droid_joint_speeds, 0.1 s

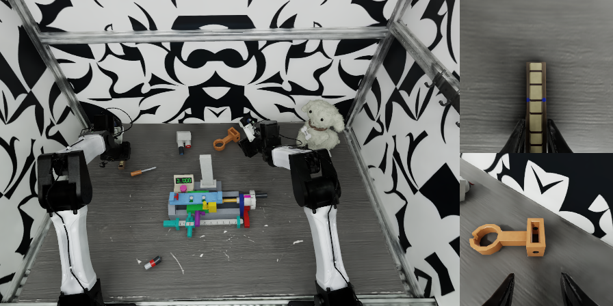R joints 13 139 96 10 -17 -17, 613 -116 50, 72 46 -52, 59 -80 9, 49. L joints 8 136 104 -27 2 3, 566 369 21, 49 3 -87, 5 -100 -1, 19. Camera -130 -47 861, 64 -1 -77, -1 -100 0

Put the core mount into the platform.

[0.00, 0.00, 0.00, 0.00, 0.00, 0.00, 0.47, 0.07, -0.60, -0.22, -0.48, 0.23, 0.47, 0.92]
